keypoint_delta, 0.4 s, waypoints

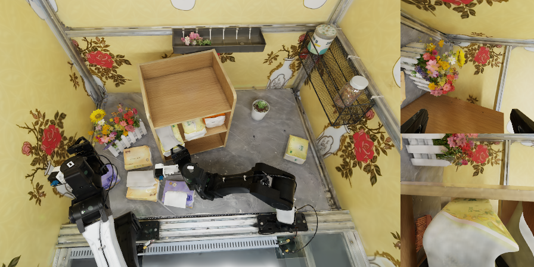R -104 783 394, -50 8 86, -6 -100 6, 44. L -370 644 313, -41 36 84, -16 -93 32, 88. Camera 977, 0 86 51, 100 0 0

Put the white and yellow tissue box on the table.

R532486432497497497497507497 L500500500500496502501504499
